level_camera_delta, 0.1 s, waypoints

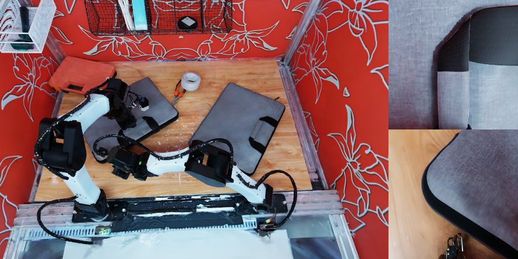R -307 896 327, -65 69 32, 36 -9 93, 8. L -257 860 492, 19 97 14, 59 1 -81, 18. Camera 916, 1 88 48, 100 -1 0

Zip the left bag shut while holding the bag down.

R570499544505511498492 L499500502503500502482
